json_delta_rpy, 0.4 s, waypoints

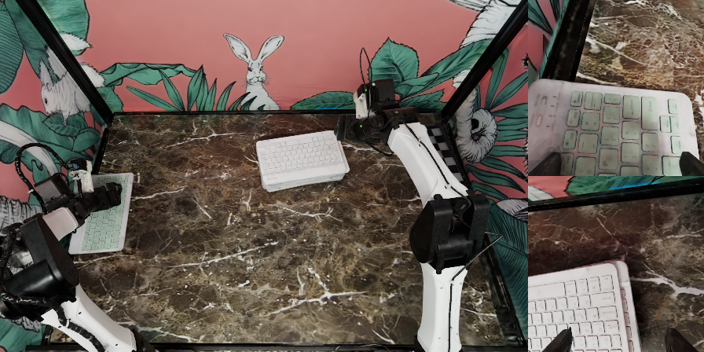R 575 -192 129, 50 22 -84, 2 -97 -25, 67. L 446 519 25, 71 0 -71, 13 -98 13, 88. Camera 38 31 865, 48 2 -88, 0 -100 -2

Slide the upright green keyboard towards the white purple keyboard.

{"right": {"rotation": {"roll": -0.3, "pitch": -0.3, "yaw": -0.3}}, "left": {"position": {"x": -15.1, "y": -83.4, "z": -15.4}, "rotation": {"roll": -6.3, "pitch": 6.1, "yaw": -10.8}, "grip": 0.97}}
